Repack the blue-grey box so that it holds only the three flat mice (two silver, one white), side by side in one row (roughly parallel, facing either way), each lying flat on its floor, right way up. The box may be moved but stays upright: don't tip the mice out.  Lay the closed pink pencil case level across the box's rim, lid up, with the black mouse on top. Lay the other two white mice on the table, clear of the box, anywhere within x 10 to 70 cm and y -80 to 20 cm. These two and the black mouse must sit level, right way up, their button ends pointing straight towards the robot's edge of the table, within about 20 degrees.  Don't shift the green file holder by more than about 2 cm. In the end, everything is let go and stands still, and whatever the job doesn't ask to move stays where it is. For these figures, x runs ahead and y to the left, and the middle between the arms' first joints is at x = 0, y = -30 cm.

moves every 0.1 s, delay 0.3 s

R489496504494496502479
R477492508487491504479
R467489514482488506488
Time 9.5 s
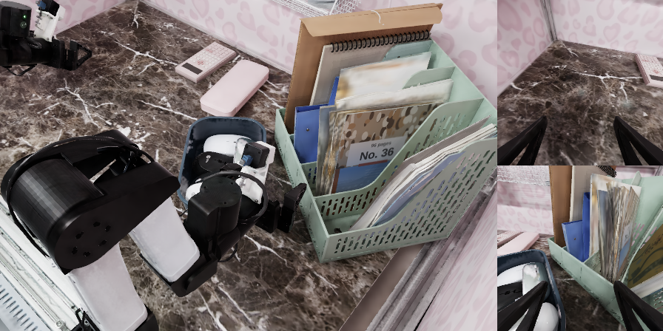C549 R515641370558516580582494442089 L392652482541549577590493456089

R463497518477487508500
R459519518471487513500
R458533515468489515500
R471531505474494512500
R473523505476495509500
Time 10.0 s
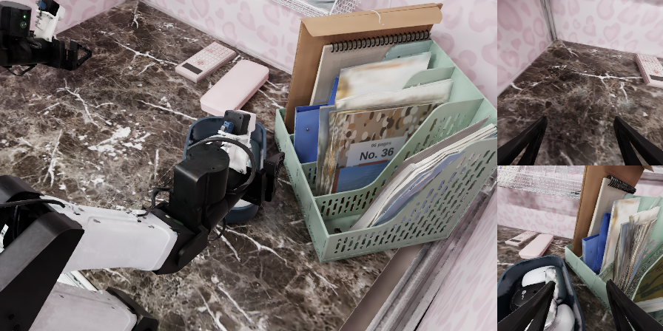C549 R503631378544526586590490457069 L392652482541549577590493456089

R472515508478495508500
R475507510483495506500
R472506512483494507500
R471510511480495508500
R475508510483496507500
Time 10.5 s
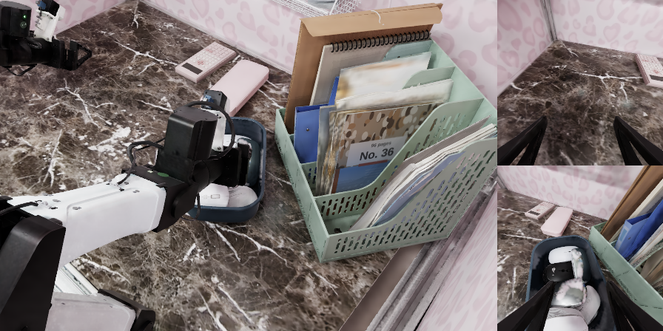C549 R491637384530552580595491471069 L392652482541549577590493456089

R472505511483495507500
R475507508484496507500
R476506509484496507500
R482504504488497505500
R485504502489498504500
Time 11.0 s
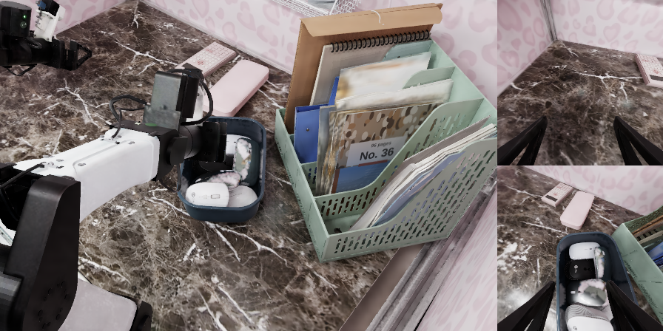C549 R479638390517568571598494483069 L392652482541549577590493456089

R487503502491498504500
R486502505491498504500
R487501504493498503500
R489500503494498503500
R490500502494498503500
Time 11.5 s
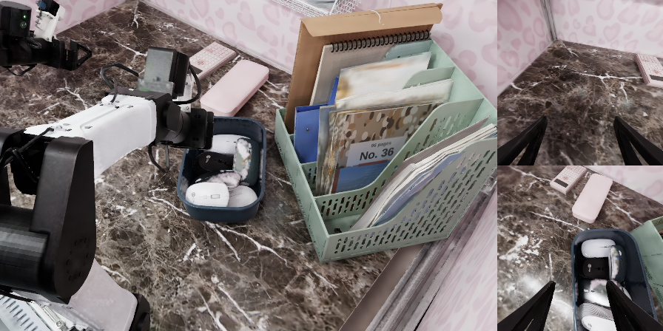C549 R472639394509578562599497489069 L392652482541549577590493456089

R491500503495499503500
R490499504495498503500
R489499503495498503500
R492499502496499502500
R495499500498499502500
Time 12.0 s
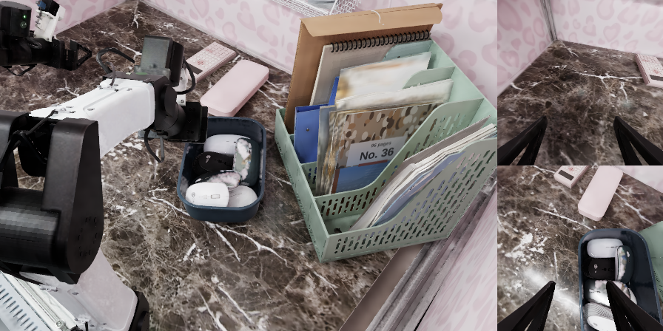C549 R469639396506582557600498491069 L392652482541549577590493456089

R496500499
R497500500
R498499500
R498499500
R498499500
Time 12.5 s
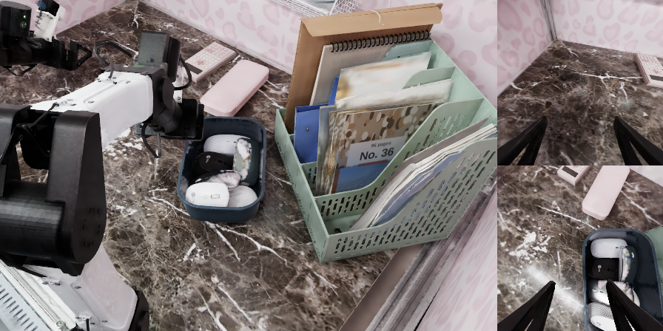C549 R467639396504583555600499493069 L392652482541549577590493456089

hold
hold
hold
hold
hold
R503507500493501497500
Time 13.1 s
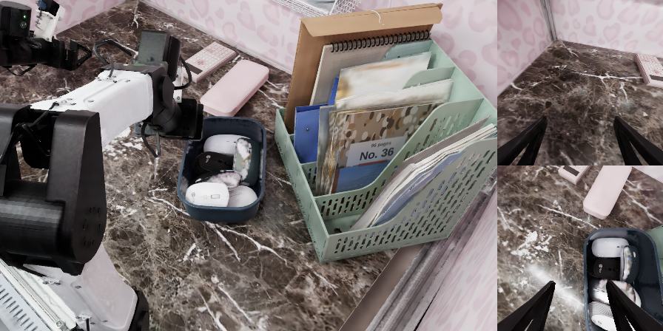C549 R467639396503584554600500493069 L392652482541549577590493456089

R507515500486501495500
R508525504486501495500
R509532503489501495500
R508527499492501496500
R507521502496500496500
R506516505499500496500
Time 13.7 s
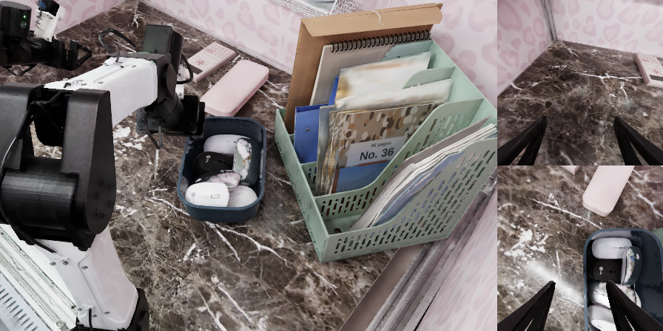C549 R467645399505589545600498492069 L392652482541549577590493456089

R506515507501500497500
R506515507501499497500
R505512504500499497500
R505512501500499497500
R505512500
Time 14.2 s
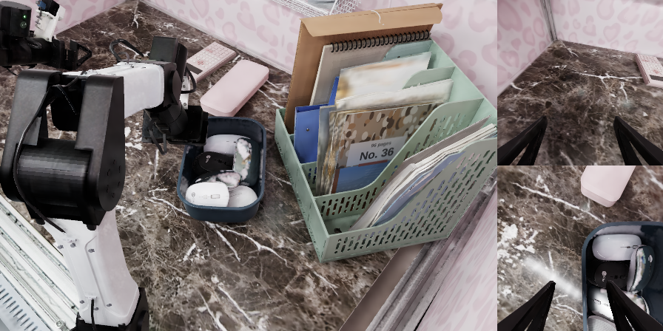C549 R468651401506591542600497492069 L392652482541549577590493456089

R505513501
R505516500498499497500
R505517499498500497500
R505514498498500497500
R505510497
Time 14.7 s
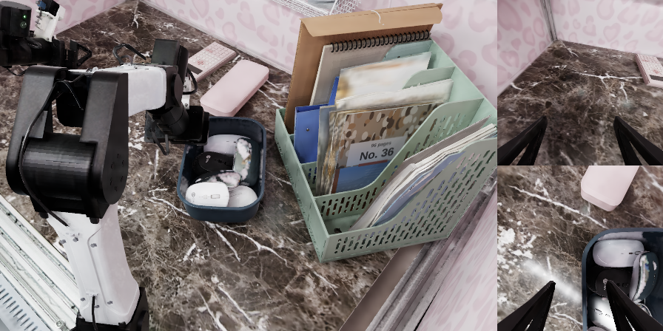C549 R468653403506590543600497492068 L392652482541549577590493456089

R505508496
R505507496
R505508495
R505508495
R504507495
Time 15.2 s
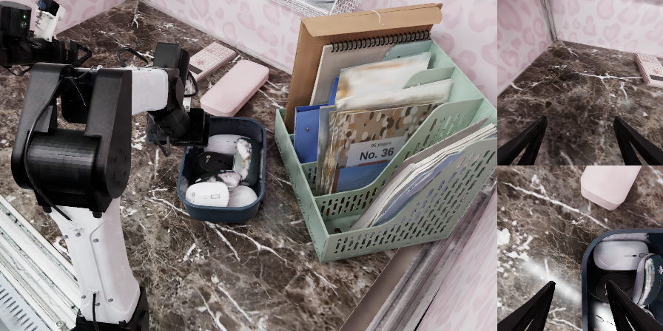C549 R468655404506590543600497492068 L392652482541549577590493456089

R502505497
R501502499
hold
hold
R500500499500500501460
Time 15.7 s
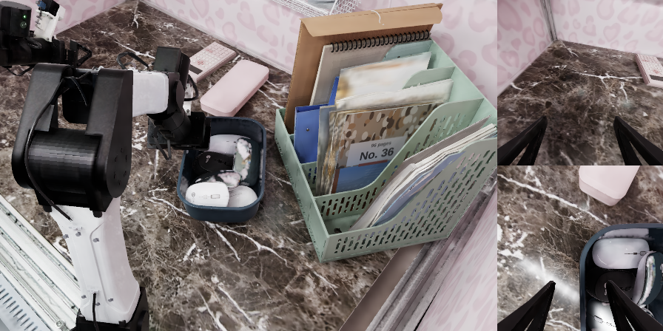C549 R469657403508591541600495492068 L392652482541549577590493456089

R500500499500500501460
R499500500500500501460
R499499500500500501471
R499499500500500501480
R499499500500500501494
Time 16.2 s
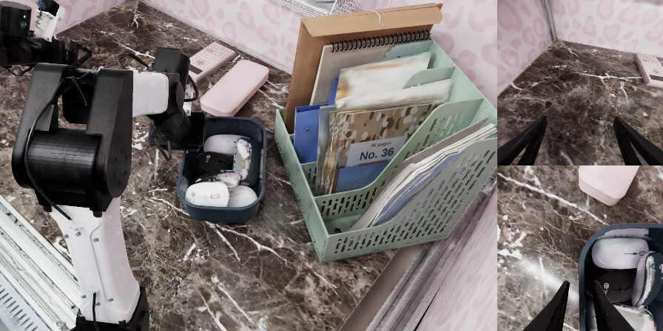C549 R469657403508591541600494493020 L392652482541549577590493456089

R498499500500500501494
R499499500500500501494
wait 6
R497500494500498501494
R495500487500496501494
R492500477500493501494
R490500469500491501494
R489500463500490501494
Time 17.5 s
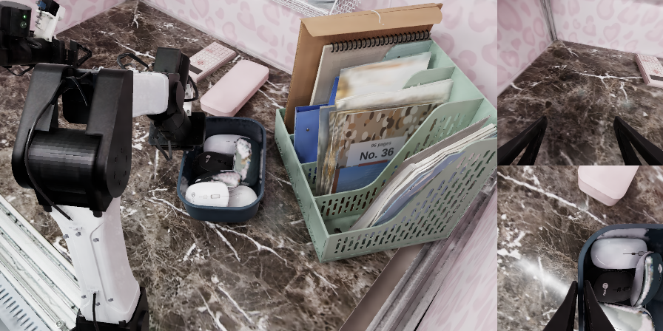C549 R470657402509591542600493494006 L392652482541549577590493456089

R489501462500489501494
R489501460500489502495
R489501461499489502495
R490502463499489502495
R491502466499490501495
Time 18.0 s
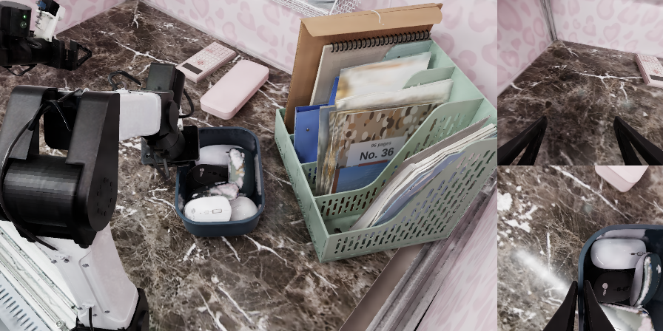C549 R466657391504590543600492506006 L392652482541549577590493456089

R492502470499491501495
R494502479498495501495
R495502482498496501495
R496503483498496501495
R496503481498496501495
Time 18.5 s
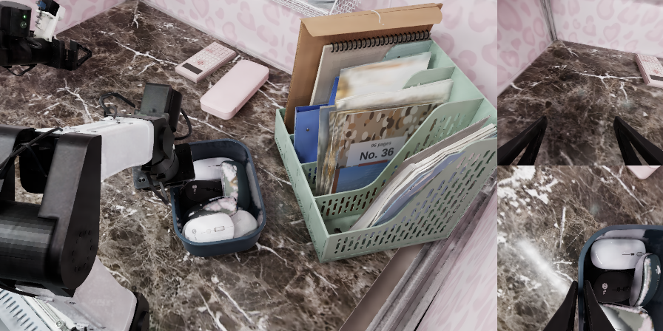C549 R464657379498590544598493519006 L392652482541549577590493456089

R496503481498496501495
R496503482498497501495
R496503482498497501495
R496503483498497501495
R497503485
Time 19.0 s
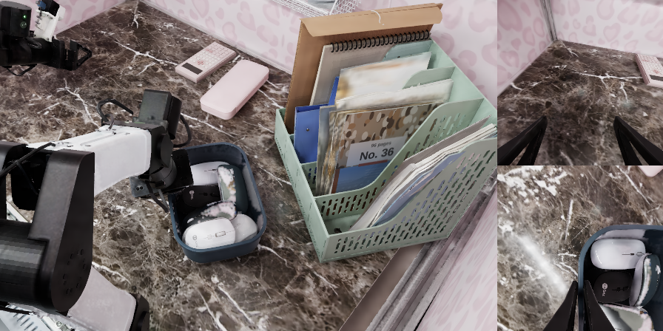C549 R463657376496590544597493524006 L392652482541549577590493456089

R498503488
R499503491
R499503492
R499503492
R499503492
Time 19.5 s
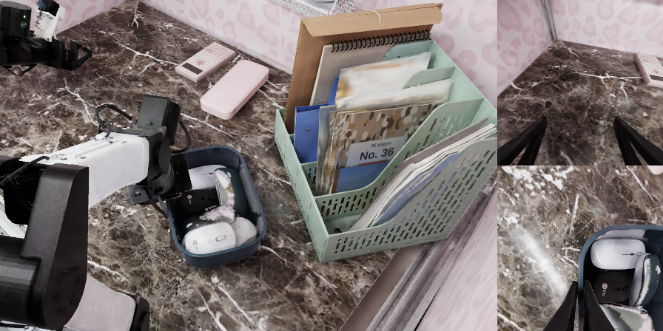C549 R462657373495590544596493527006 L392652482541549577590493456089

R499502493
R499502495
R500502497
R500502498
R500502498
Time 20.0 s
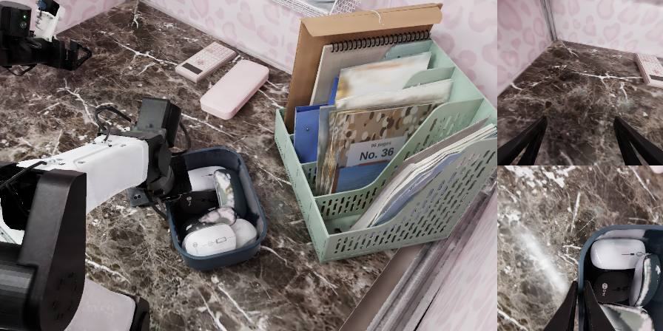C549 R462657372494590543596493527006 L392652482541549577590493456089

R500502498
R500502498
R500502498
R500502498
R500502498
R500502498
R500502498
R500502498
R500502498
R499502498
R499501498
R500501499
R500501499
R499501499
R500501499
R500496497499501500540
R500490496499501500540
R502471498501499499540
R505447507508496496524
R511442515509500495517
R515450516506505494506
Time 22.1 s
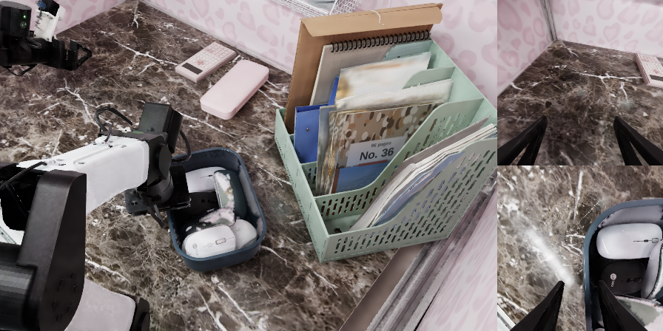C549 R461659364491594533598501522051 L392652482541549577590493456089

R519470512500511495500
R522482510496516494500
R525486511496518493500
R527485513496519493500
R529484515497520492500
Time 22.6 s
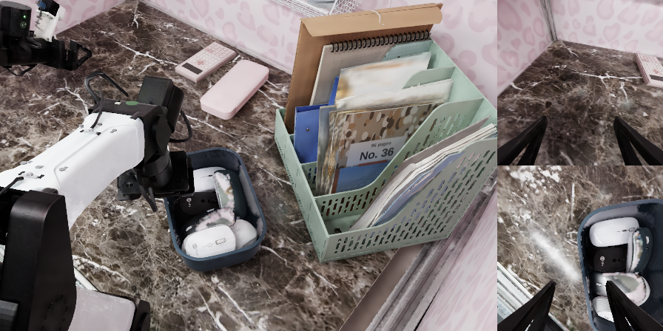C549 R463647364493595531599504511068 L392652482541549577590493456089

R531485516497520492500
R530487515497520492500
R530487514497519492500
R530487514496519492500
R530488514496519493500
